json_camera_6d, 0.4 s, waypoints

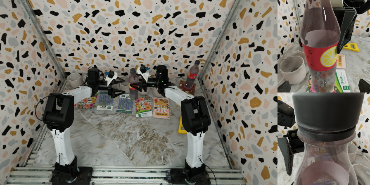R -34 -67 870, -97 -6 23, 20 -74 65, 60. L -98 -37 886, 98 3 19, 10 75 -65, 94. Camera 875, 2 -63 -77
{"right": {"position": [-0.034, -0.067, 0.870], "rotation": [-0.126, -0.672, -0.729, 0.197, -0.738, 0.646], "gripper": 0.060}, "left": {"position": [-0.098, -0.037, 0.886], "rotation": [0.157, -0.658, -0.736, 0.103, 0.752, -0.651], "gripper": 0.094}}

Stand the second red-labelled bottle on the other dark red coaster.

{"right": {"position": [0.007, -0.073, 0.866], "rotation": [-0.120, -0.686, -0.718, 0.297, -0.715, 0.633], "gripper": 0.038}, "left": {"position": [-0.133, -0.013, 0.859], "rotation": [0.256, -0.664, -0.702, 0.216, 0.747, -0.628], "gripper": 0.095}}
